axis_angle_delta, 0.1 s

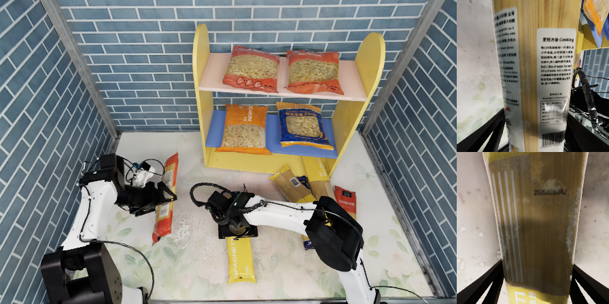R 254 29 15, 20 0 -98, 4 -100 1, 79. L 288 256 165, 25 -61 -75, 2 -77 63, 79. Camera -114 59 882, 64 0 -77, -1 -100 -1

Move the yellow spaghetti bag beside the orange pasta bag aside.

right position: 0.8 -0.2 0.2; rotation: -0.07 -0.84 -0.53 2.8; gripper: 7.0
left gripper: 6.8
